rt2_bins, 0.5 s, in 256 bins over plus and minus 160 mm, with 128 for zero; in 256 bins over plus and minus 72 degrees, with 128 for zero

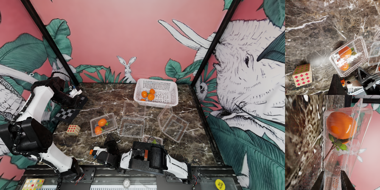R 206 150 37, 90 35 -27, 23 15 96, 27. L 340 331 187, 14 -33 -93, -6 -95 32, 0. Camera -52 -59 798, 64 -1 -77, 0 -100 1

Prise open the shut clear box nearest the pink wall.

0 127 128 128 127 128 128 184 128 128 128 128 128 128 255
